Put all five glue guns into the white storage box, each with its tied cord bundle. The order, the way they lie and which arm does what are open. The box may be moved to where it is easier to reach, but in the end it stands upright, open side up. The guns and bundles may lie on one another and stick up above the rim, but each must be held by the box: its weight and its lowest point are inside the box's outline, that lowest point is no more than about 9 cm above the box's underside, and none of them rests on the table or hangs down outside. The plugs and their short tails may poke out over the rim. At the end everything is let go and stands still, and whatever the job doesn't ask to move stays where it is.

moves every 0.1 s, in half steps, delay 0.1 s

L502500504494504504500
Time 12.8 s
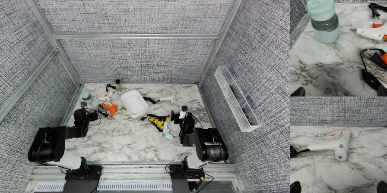C551 R557692375495524597600502504089 L392698379477548585597509522089

L506498506491508511500
L511496511481514519500
L515488519476520526500
L520486523472526532500
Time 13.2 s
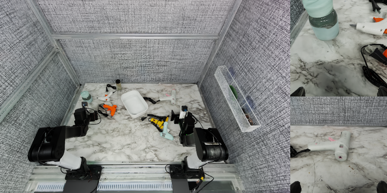C551 R557692375495524597600502504089 L392699380477552582597514518089

L521488519468530534500
L521496511464532535494
L521500509462534535494
L523502508462536535495
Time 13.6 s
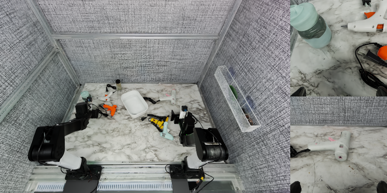C551 R557692375495524597600502504089 L395696384480559578595530502085

L525508508460538533500
L524514506458538533500
L524516504458540531500
L524512502460542529500
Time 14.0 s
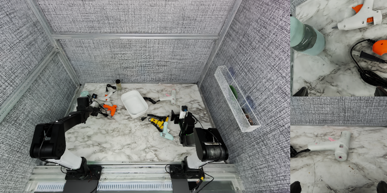C551 R557692375495524597600502504089 L398695388482568571588543481082

L524510502462544529500
L528510502462546527495
L530510504462546525495
L530510504461548523495
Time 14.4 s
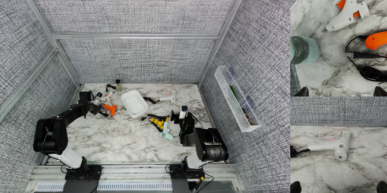C551 R557692375495524597600502504089 L401695391485576563576550458079

L528510502461548521500
L528510498463550519500
L530510496463552517500
L532510496463552515500
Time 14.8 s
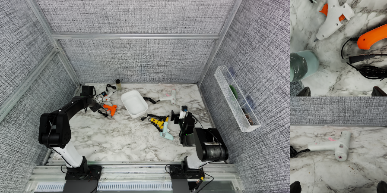C551 R557692375495524597600502504089 L404694394489584554559549436076

L534510498463554515500
L534508496463554513495
L534510494463556511495
L531510490464556508500
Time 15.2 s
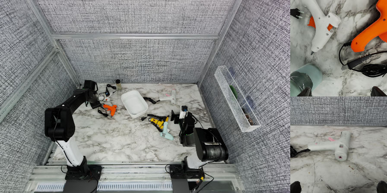C551 R557692375495524597600502504089 L408693398493589544538543418072

L531510490464556506500
L533510488464556504500
L535508488464558504500
L535510484464558502495
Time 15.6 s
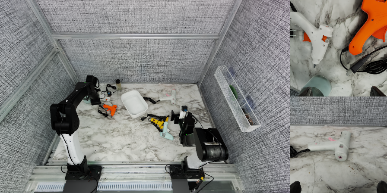C551 R557692375495524597600502504089 L410693401498594535514534407071

L535510480464554500495
L528512474468544498500
L526512472470540496500
L526510472470538496500
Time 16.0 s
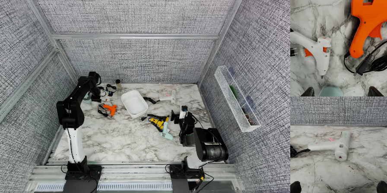C551 R557692375495524597600502504089 L413692404502597526492526404067

L526510476472536496500
L526512474474534496500
L526514468474532494500
L522512466476524494500
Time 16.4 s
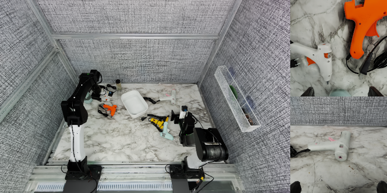C551 R557692375495524597600502504089 L415692405505598519477520405067

L518512467480516493500
L516512465482510495500
L514512469484506495500
L514512473486504495500
